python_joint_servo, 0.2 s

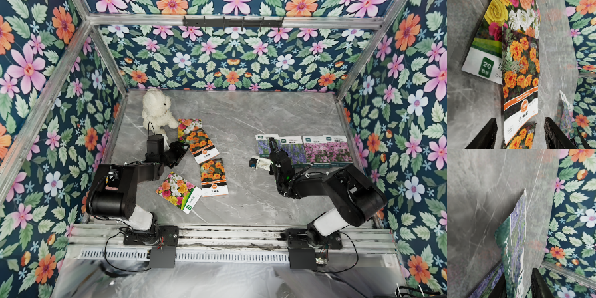R joints 34 89 22 34 29 -73, 336 -179 68, 87 0 -49, 49 2 87, 24. L joints -4 88 27 21 26 -56, 347 208 63, 65 -48 -59, 32 -53 79, 49. Camera -150 37 948, 50 0 -87, 2 -100 0
right.servo_j([0.591, 1.556, 0.379, 0.591, 0.501, -1.276])
right.gripper.move(0.024)
left.servo_j([-0.072, 1.531, 0.470, 0.361, 0.456, -0.975])
left.gripper.move(0.049)

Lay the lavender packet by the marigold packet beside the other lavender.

right.servo_j([0.622, 1.724, 0.291, 0.847, 0.521, -1.263])
right.gripper.move(0.028)
left.servo_j([-0.064, 1.570, 0.430, 0.453, 0.479, -1.011])
left.gripper.move(0.050)
